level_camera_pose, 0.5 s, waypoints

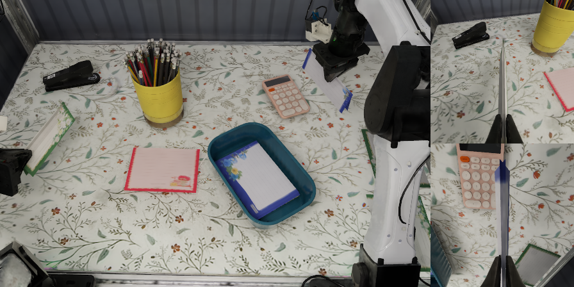R 258 556 580, 1 100 9, 91 -4 41, 5. L -392 561 372, 24 50 83, 96 -1 -28, 4. Camera 704, -1 82 58, 100 2 0
R565639395501600509591496541005 L402640343524550583596499472004

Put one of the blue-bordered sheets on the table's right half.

R577644407502599516592492539000 L402640343524551583596499472000
